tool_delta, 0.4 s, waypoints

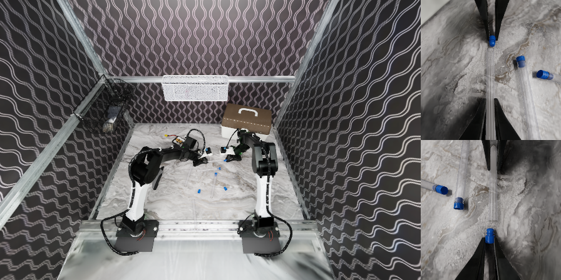R 119 875 541, -56 82 -9, -14 2 99, 14. L -26 873 526, 70 71 9, 12 0 -99, 13. Camera 891, 0 78 63, 100 0 0

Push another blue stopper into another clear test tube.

R502502495498499498486 L498502501498501500487
